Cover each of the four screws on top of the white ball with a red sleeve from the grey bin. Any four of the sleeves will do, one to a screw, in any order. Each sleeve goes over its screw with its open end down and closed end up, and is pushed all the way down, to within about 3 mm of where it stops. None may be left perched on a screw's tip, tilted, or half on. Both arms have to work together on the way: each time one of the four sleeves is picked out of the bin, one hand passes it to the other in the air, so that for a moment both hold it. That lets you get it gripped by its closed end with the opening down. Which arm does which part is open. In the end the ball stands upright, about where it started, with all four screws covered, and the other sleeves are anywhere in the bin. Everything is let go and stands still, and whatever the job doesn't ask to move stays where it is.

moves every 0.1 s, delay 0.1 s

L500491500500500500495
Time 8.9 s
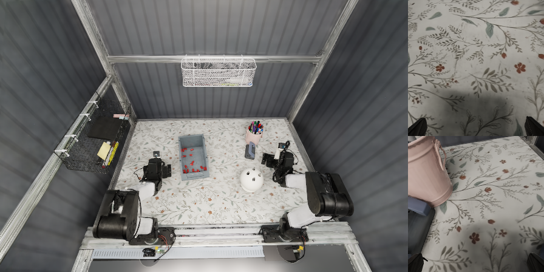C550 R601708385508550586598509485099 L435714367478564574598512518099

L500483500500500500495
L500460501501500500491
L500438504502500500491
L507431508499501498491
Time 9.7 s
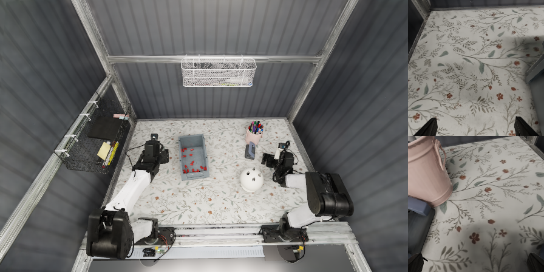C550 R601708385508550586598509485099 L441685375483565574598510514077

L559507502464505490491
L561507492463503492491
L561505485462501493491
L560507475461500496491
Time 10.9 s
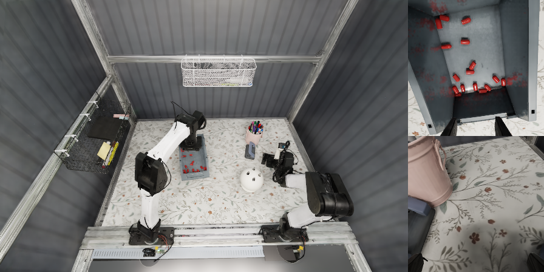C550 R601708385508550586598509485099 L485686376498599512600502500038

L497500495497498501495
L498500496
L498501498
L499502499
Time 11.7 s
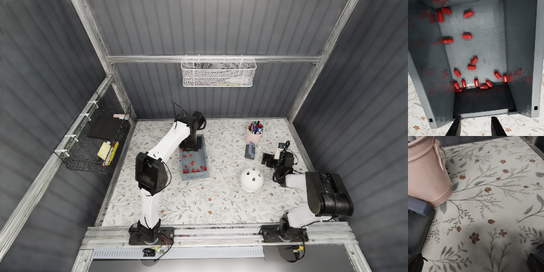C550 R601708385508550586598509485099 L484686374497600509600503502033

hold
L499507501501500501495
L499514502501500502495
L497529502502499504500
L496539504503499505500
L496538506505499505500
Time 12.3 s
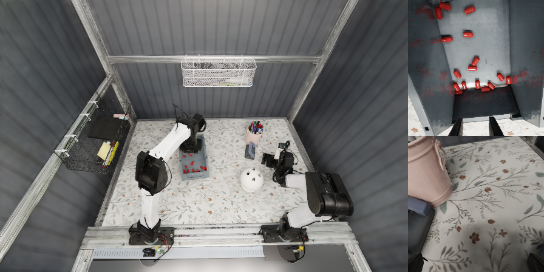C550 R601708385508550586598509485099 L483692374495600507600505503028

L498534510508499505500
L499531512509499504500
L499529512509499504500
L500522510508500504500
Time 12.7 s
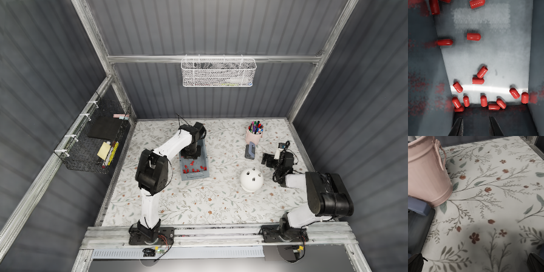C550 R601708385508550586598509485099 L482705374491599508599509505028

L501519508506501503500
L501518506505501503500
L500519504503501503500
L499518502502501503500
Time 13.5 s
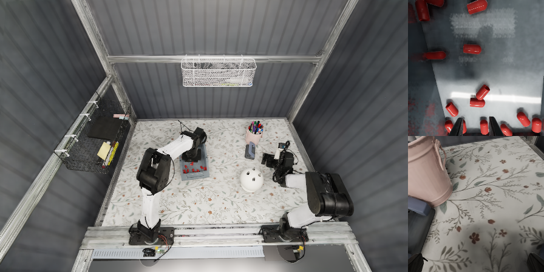C550 R601708385508550586598509485099 L482714376489599513599510506028

L499513499501501503500
L499510499501501503500
L499508499501501503500
L498506498501501503500
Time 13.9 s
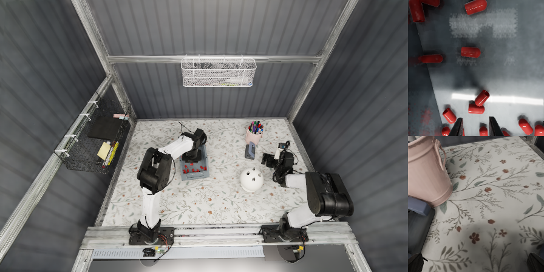C550 R601708385508550586598509485099 L482716377489598514599510506028

L498506497501501503500
L498506497501501503500
L498505497501501503500
L499502498
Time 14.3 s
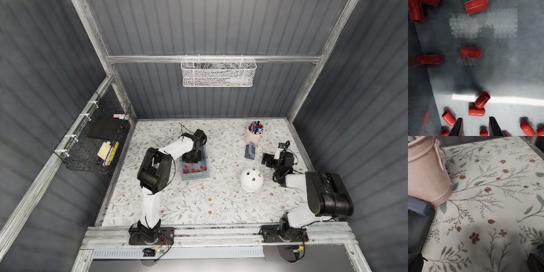C550 R601708385508550586598509485099 L481717376489598514599511505028

hold
hold
hold
hold
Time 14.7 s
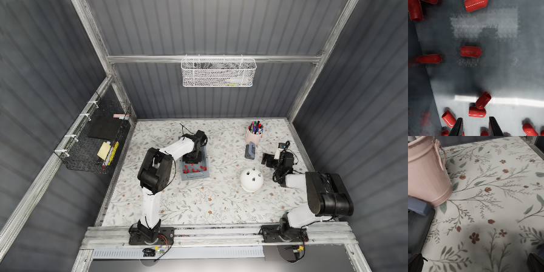C550 R601708385508550586598509485099 L481718376487598515599512505028

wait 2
L500503500
L501506500
L501506500
L501506502
L501508502
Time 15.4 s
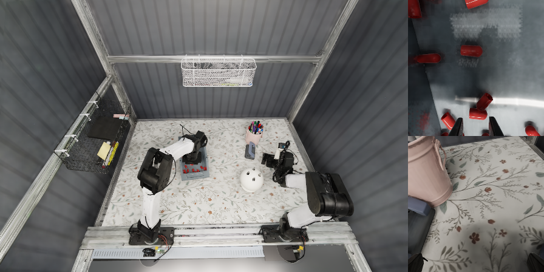C550 R601708385508550586598509485099 L481719376487598515599513505028

L501511501
L501511500
L501511500
L501511501
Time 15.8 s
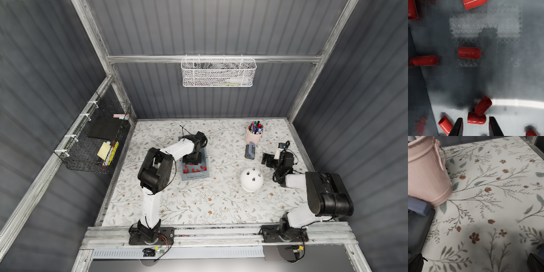C550 R601708385508550586598509485099 L481720376487598516599512505028

L500509500
L500508500
L500506500
L500506500
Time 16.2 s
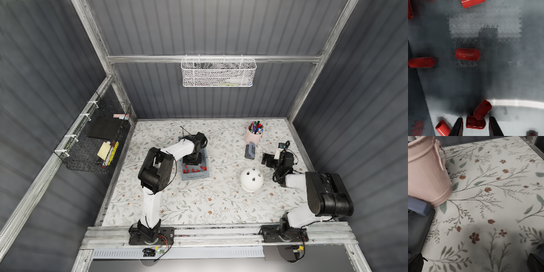C550 R601708385508550586598509485099 L481721376487598516599512505028

L500506500
L500506499
L500505499
L500503499
hold
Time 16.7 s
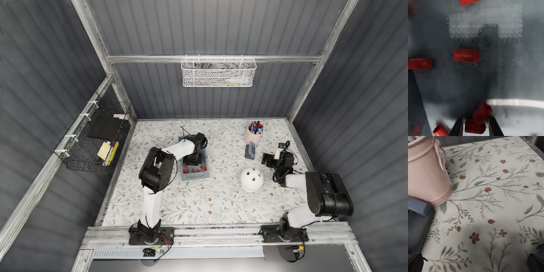C550 R601708385508550586598509485099 L481722376487598515599512505028

hold
L500501500499500500495
L500500500499500500495
L500500500499500500491
L500500500499500500491
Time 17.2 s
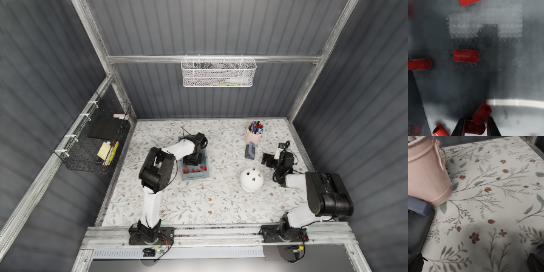C550 R601708385508550586598509485099 L481722376487598515599512505023

L500500501500500500491
L500500500500500500491
L500500500500500500495
L500500500500500500495
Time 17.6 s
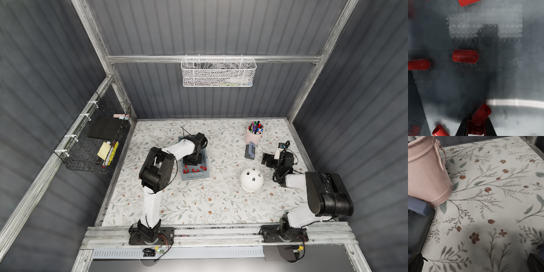C550 R601708385508550586598509485099 L482723376487598515599512505018

L500500500500500500495
L500500500500500500506
hold
hold
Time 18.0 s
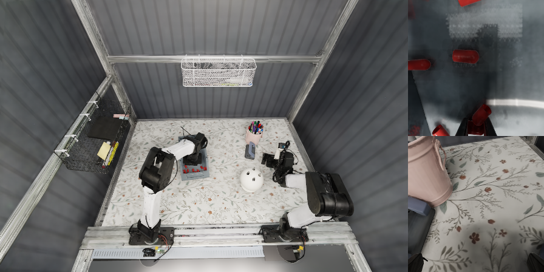C550 R601708385508550586598509485099 L482723376487598515599512505018

R500492500500500500460 L500498500
R500483500500500500460 L500497500
R500467501501500500460 L501490500
R500451503502500500463 L502484501
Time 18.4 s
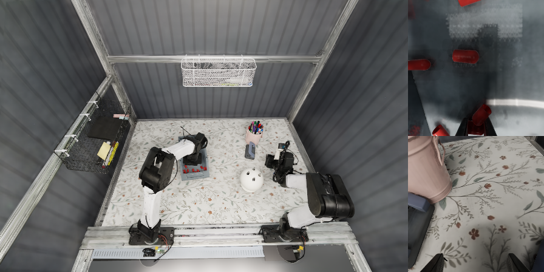C550 R601708384508552585598509485055 L482722376487598515599512505018

R500446504503500500473 L503479501
R490450495502497502491 L507467501501500498500
R481457486501494504500 L509457499500501496500
R471470478502491506500 L511454497499503492500
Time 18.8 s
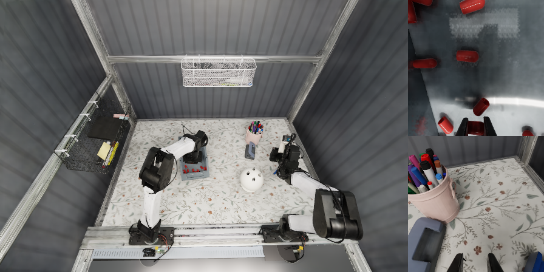C550 R601690385508547588598510486024 L482718377487598514599513505018

R463476477504488507500 L511455495499505489500
R460483476505487508500 L510457491498506487500
R470495481503490506500 L508462492500505489500
R470496480503490507500 L508459495501506487500
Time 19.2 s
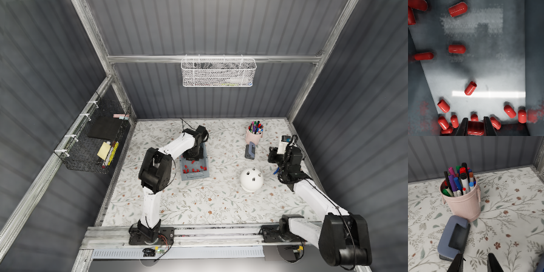C550 R591682378496541591599515497024 L486710376494599511600506501018

R468492479505490507500 L509457496501506485500
R461487476507488508500 L510454496501507483500
R470486481507490507500 L509458497502506485500
R471487482507490507500 L513458494502507484500
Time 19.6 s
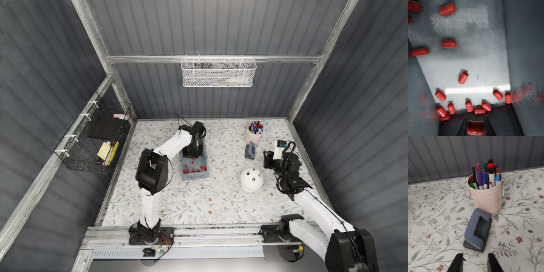C550 R580680372484536592597520509024 L487704376504600508600496497018

R469488481507490508500 L517458491501508484500
R462485477508488509500 L521455489501508482500
R471483483508491508500 L517458492502507485500
R473480484509492508500 L521457488502507484500
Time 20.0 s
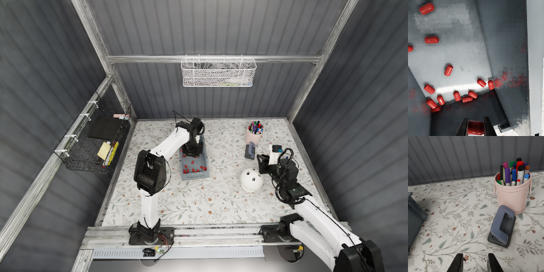C550 R570678365470531590594526522024 L491698374516599505598485492018

R471481482509492508500 L527456485502507484500
R466480478510490509500 L533454481502507482500
R476481484509493508500 L528458484503506484500
R478480485510494508500 L531457482502507484500
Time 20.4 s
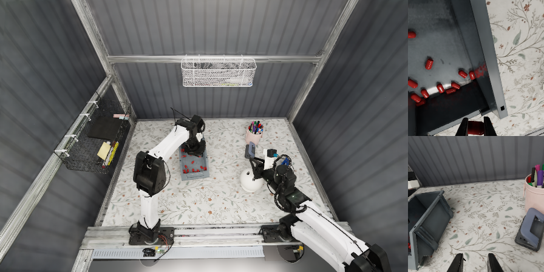C550 R559675358457523587588529536024 L497692371526597501596474488018

R475480484510494509500 L533455482502506483500
R468478478511491510500 L537452480502507482500
R478478485510495509500 L530459482501505484500
R479476487510496509500 L531458480501505483500
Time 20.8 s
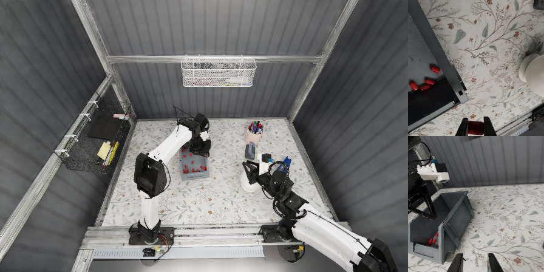C550 R549673351446515582582531548024 L506685367537593498592464482018

R477475486510495510500 L532455479501505482500
R470475481511492511500 L537451478501506481500
R480481488508495509500 L530454482502505483500
R487482497507498508500 L527455482502505484500
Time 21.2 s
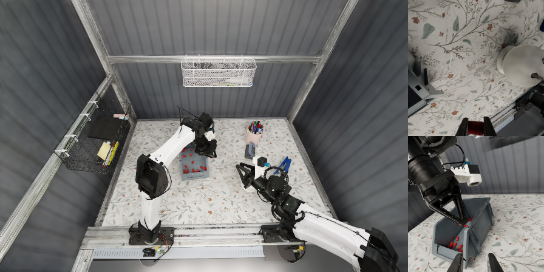C550 R539668345437505577574532559024 L515680363546589494586454479018

R491481504507500507500 L523460483501504485500
R490482504506500507500 L523460484501504485500
R490482503506499506500 L523461484501504485500
R491480502506499506500 L520463486502504486500
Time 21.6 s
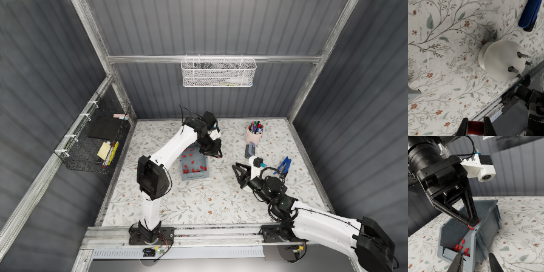C550 R535669346435503576572533561024 L521675359553584491582446478018

R494477501506500507500 L517466489502503488500
R494476502506500507500 L515468491503503489500
R495477504505500506500 L514469492503503489500
R496478506505500505500 L513472491503503489500
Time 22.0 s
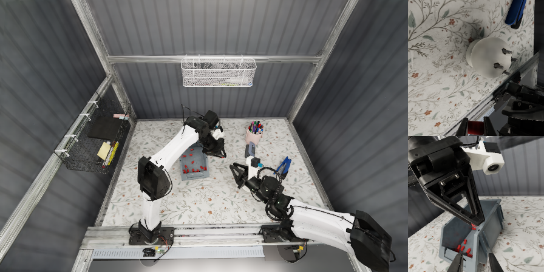C550 R533669346434502575571533562024 L525671357557581489578442477018

R497478506505500505500 L513473491502503490500
R496479506505500505500 L513473492503503490500
R498480505505500505500 L511473493503503490500
R498479504505500505500 L509476494503502491500
